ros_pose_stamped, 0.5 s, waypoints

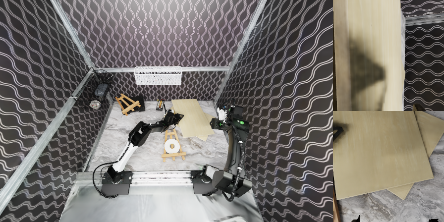R 272 -367 278, 57 5 -82, -5 -99 -10, 60. L 480 -178 69, 57 -76 -31, 6 -34 94, 46. Camera -128 -37 911, 63 0 -78, -1 -100 0
right_pose: {position: {x: 0.2724, y: -0.3669, z: 0.2780}, orientation: {x: -0.953, y: 0.037, z: -0.299, w: 0.040}}
right_gripper: {position: 0.0596}
left_pose: {position: {x: 0.4798, y: -0.1783, z: 0.0691}, orientation: {x: 0.787, y: 0.192, z: 0.227, w: 0.540}}
left_gripper: {position: 0.0458}

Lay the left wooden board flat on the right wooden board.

right_pose: {position: {x: 0.2725, y: -0.3669, z: 0.2779}, orientation: {x: -0.953, y: 0.038, z: -0.299, w: 0.040}}
right_gripper: {position: 0.0605}
left_pose: {position: {x: 0.4519, y: -0.1534, z: 0.0470}, orientation: {x: 0.881, y: 0.178, z: 0.217, w: 0.380}}
left_gripper: {position: 0.0601}
